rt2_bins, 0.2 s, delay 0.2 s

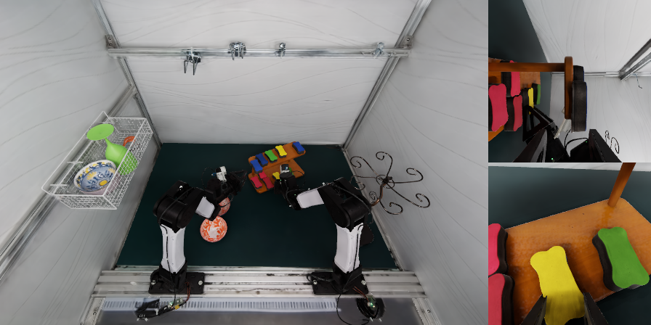R 458 -139 32, 84 6 -55, 6 -100 -2, 31. L 415 53 141, 71 -70 -1, -1 -2 100, 40. Camera -150 53 875, 66 0 -75, 0 -100 0

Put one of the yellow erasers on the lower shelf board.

0 128 128 128 128 129 128 99 128 128 128 128 128 128 141
